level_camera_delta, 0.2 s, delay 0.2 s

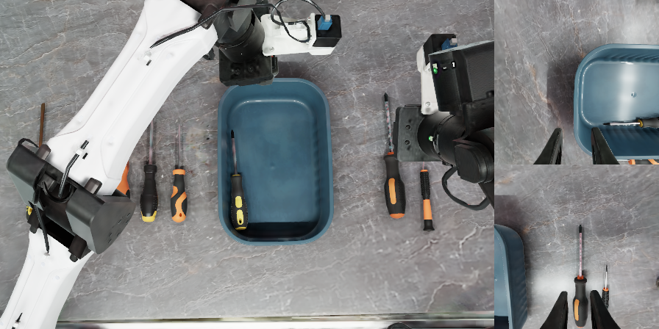R 224 662 156, -6 95 32, 100 5 2, 23. L 23 660 242, 31 95 -3, 3 -4 -100, 30. Camera 777, 0 99 16, 100 0 0

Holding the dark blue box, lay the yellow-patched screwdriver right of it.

R500500500500500500501 L504523497493502498501
